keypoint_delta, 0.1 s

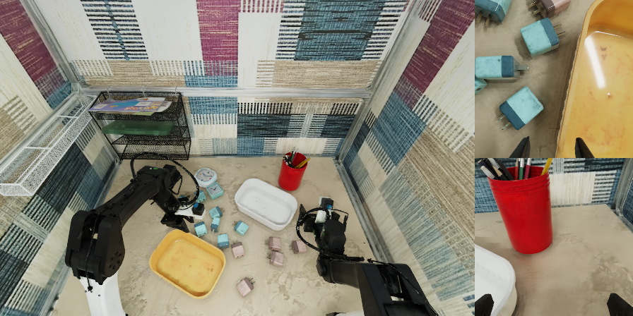R 298 732 431, 5 25 97, 100 4 -6, 92. L -169 740 366, 45 86 -22, -27 -11 -96, 38. Camera 840, 1 73 69, 100 -1 0

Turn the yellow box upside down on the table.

L506504499501486477513491472
